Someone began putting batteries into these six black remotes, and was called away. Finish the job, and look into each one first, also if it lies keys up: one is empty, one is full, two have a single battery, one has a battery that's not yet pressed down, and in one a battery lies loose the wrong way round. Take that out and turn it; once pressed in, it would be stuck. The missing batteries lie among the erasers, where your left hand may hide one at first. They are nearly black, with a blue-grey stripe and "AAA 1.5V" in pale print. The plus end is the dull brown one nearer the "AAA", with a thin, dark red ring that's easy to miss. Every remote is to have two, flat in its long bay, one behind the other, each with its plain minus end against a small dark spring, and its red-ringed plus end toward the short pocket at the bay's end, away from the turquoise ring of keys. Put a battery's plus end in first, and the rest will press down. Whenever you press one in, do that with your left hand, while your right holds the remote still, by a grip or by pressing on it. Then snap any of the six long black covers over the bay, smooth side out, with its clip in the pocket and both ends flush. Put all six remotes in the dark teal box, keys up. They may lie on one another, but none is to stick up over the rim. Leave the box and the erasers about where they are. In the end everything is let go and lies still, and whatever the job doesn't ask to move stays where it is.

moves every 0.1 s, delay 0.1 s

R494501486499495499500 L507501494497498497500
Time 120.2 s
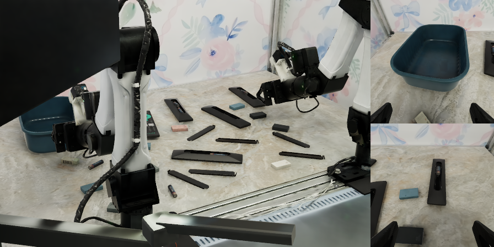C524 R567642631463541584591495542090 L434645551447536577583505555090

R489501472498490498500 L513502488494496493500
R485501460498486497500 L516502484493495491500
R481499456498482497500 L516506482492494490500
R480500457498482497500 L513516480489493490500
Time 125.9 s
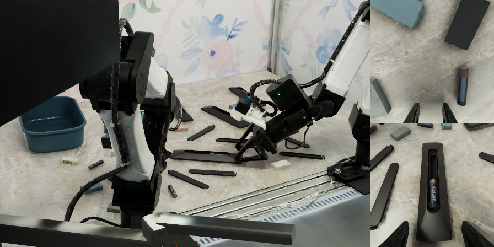C524 R537654556421560514516498599064 L481659510482598509548501587024

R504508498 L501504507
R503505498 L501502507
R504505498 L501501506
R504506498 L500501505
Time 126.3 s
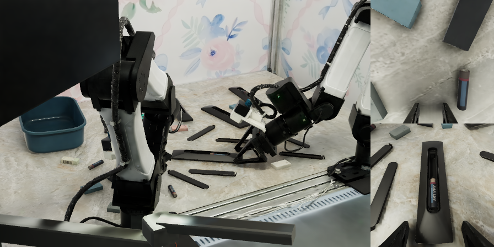C524 R536655556420559514516498599064 L481661511483598510548500587024

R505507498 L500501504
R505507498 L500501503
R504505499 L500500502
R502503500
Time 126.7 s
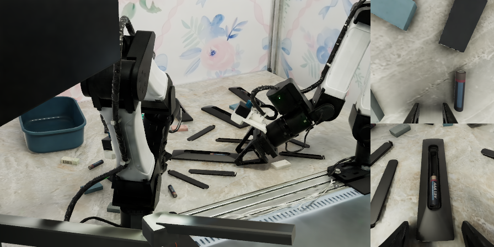C524 R537656555421560514516498599064 L481661511483598511549499587024

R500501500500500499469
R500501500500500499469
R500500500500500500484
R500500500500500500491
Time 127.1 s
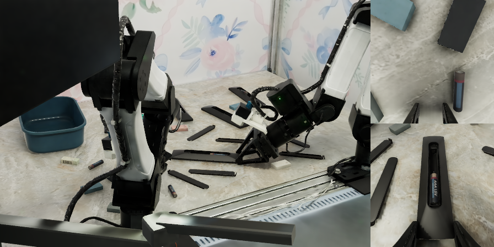C524 R538657555421560514516498599043 L481661512483598511549499587024

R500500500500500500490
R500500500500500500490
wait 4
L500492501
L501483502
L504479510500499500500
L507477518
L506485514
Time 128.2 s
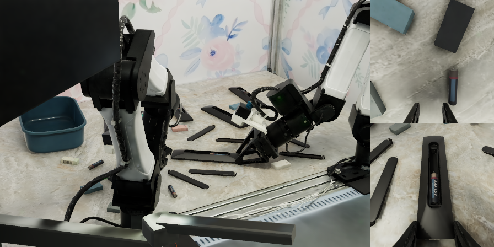C524 R538657555421560514516498599043 L481657514483598511549499587024

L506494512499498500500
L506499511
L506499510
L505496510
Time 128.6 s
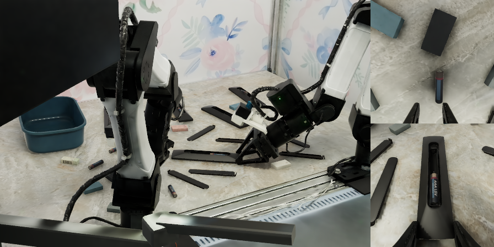C524 R538657555421560514516498599043 L482656517483598508548501588024

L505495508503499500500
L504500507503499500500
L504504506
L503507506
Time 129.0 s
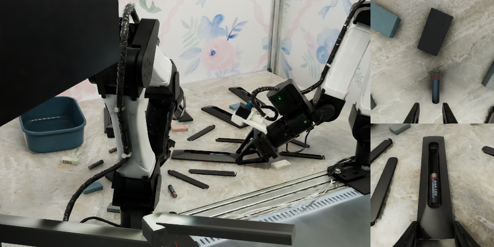C524 R538657555421560514516498599043 L483656518483598508547501588024

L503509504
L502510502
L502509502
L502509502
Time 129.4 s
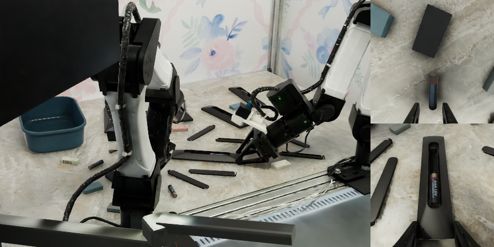C524 R538657555421560514516498599043 L483659519483598509547500588024

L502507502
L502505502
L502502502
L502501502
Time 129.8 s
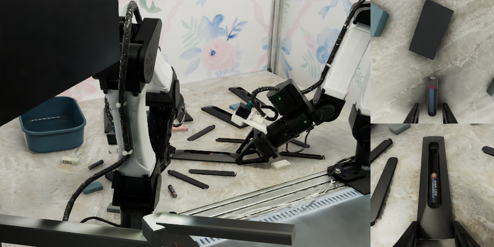C524 R538657555421560514516498599043 L483661519483598509547500588024

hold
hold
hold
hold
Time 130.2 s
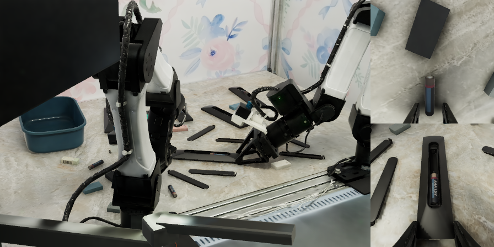C524 R538657555421560514516498599043 L484661519483598510547499588024

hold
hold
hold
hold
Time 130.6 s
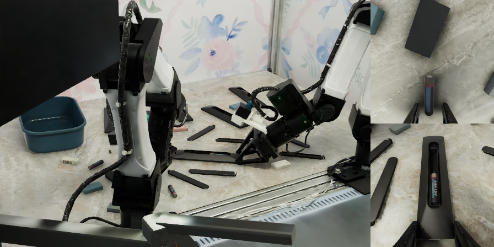C524 R538657555421560514516498599043 L484661519483598510547499588024

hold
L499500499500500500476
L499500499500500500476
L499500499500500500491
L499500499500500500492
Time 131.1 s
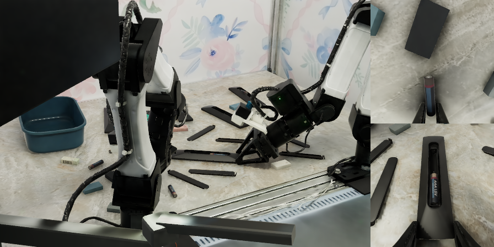C524 R538657555421560514516498599043 L484661519483598510547499588009

L499500499500500500492
L502488502
L505477505
L517467517499496496492
L528461531501492493492
L534470535499489491492
L535482529497488490492
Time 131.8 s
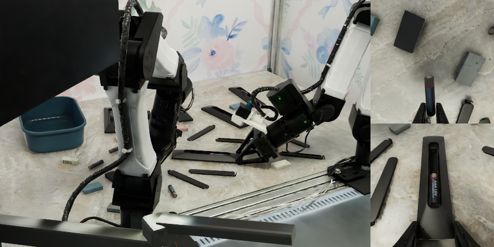C524 R538657555421560514516498599043 L490651529485598512543495590009

L531490521496489491492
L532492522496489491492
L534492526497489490492
L534493526498489490492
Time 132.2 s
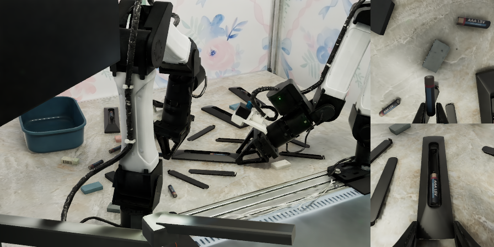C524 R538657555421560514516498599043 L497649536490599508535496594009

L535494526498489490492
L536495526498489490492
L534496526498490490492
L534498525498490490492
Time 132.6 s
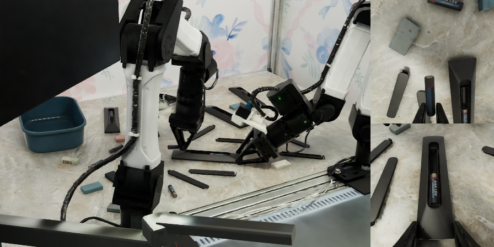C524 R538657555421560514516498599043 L508648548497600508524493597009

L531499522497491491492
L530500519497492492492
L526500515497493493492
L522502509497495494492
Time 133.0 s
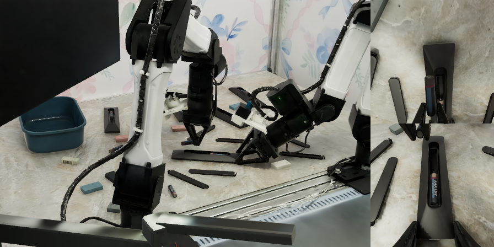C524 R538657555421560514516498599043 L514649554502600507517493598009

L519503506498496495492
L517504505498497495492
L516503506499497495492
L515501508499498495492
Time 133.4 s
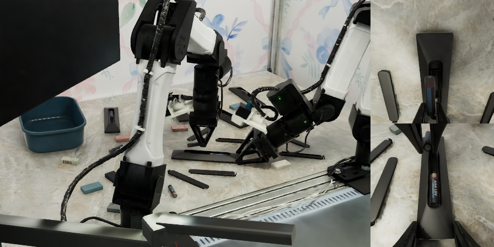C524 R538657555421560514516498599043 L518650556503600505514494599009

L513502507499499496492
L511504505499499497492
L510506502498500498492
L509504502498500497492
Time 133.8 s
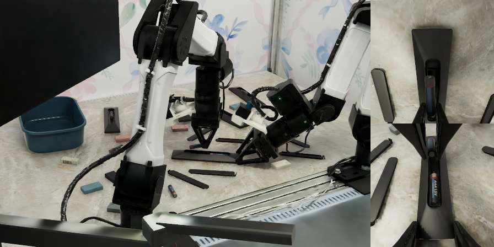C524 R538657555421560514516498599043 L519652557504600504512495599009

L508502503499500497492
L508500503499499497492
L508499504500500497492
L508499504500500497492
L508499504500500497492
L507499503
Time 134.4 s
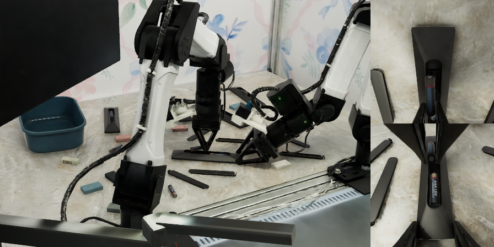C524 R538657555421560514516498599043 L520653557504600503512496599009

L506499502
L504499500
hold
hold
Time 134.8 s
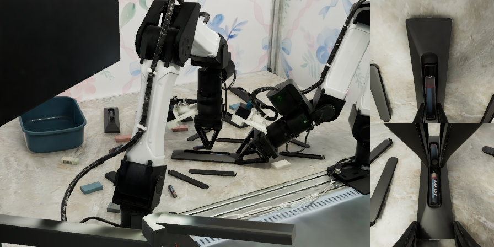C524 R538657555421560514516498599043 L521653557506600503512496599009

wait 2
L499503501499499501492
L499505501
L498508500498499501492
L498509498497500502492
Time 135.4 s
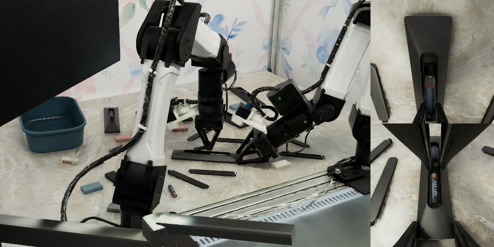C524 R538657555421560514516498599043 L522654558506600502512497599009

L498507499
L498504499
L498501499
L498500499
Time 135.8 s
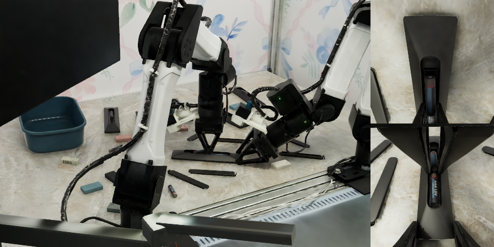C524 R538657555421560514516498599043 L521656557505600500512499599009

L498500499
L498500499
L498500499
hold
L498500500
L498499500
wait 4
L492499500501500504492
L486499501501500508492
L486499501501500508492
L490499501501500506492
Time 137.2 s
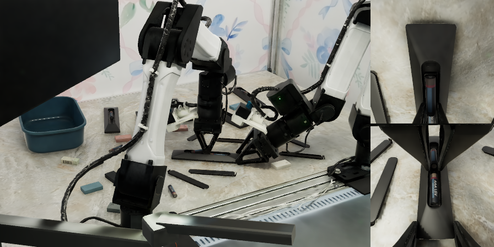C524 R538657555421560514516498599043 L520656557502600501512499599009

L492500501501500505492
L492500501501500504492
L492500501501500504492
L493500500501500504492
L493500500501500504492
L493500500501500504514
L494500500500500503506
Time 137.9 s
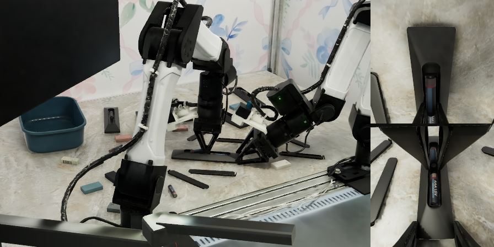C524 R538657555421560514516498599043 L520656557500600501512499599009

L494500500
hold
L503500499
L504500499499500497500
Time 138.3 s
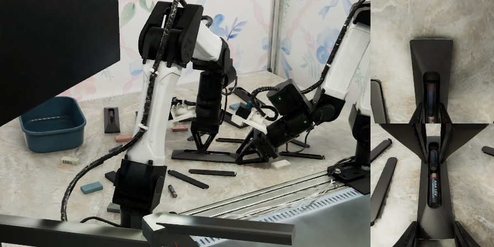C524 R538657555421560514516498599043 L517656558494600502512498599015

L504500499499500497500
L505495500501500497500
L505490501502500496500
L505488502503500496500
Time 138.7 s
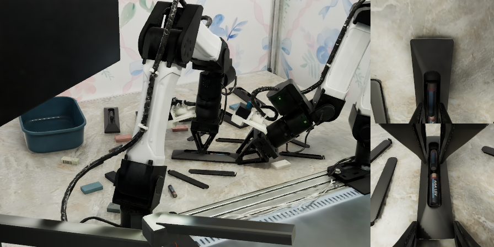C524 R538657555421560514516498599043 L517656558495600502512499599015

L504486502504500497500
L506487503504500493500
L508489503503500490500
L508492502502500491500
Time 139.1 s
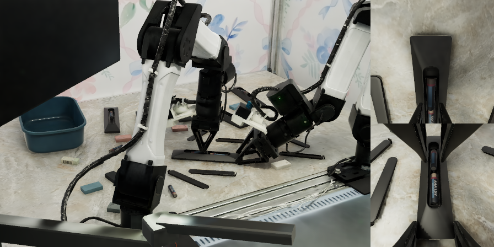C524 R538657555421560514516498599043 L518654558498600503512497599015

L507494502502501493500
L507494502503501495500
L506494503503501496500
L505494503503500497500
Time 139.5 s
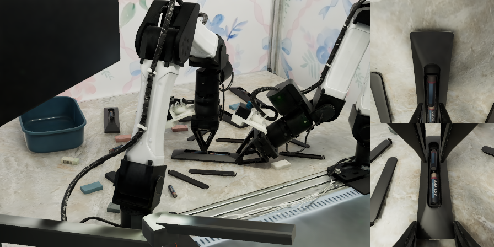C524 R538657555421560514516498599043 L518654558502600502512498599015

L504494504504500497500
L504494503503500497500
L502496502
L502499502
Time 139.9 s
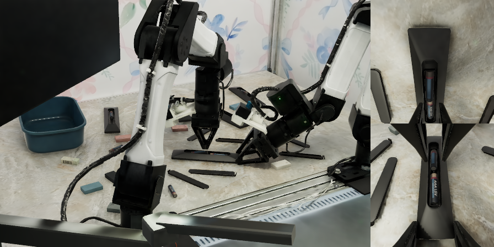C524 R538657555421560514516498599043 L519652558505600504512495599015

hold
hold
hold
hold
L498503499499500501485
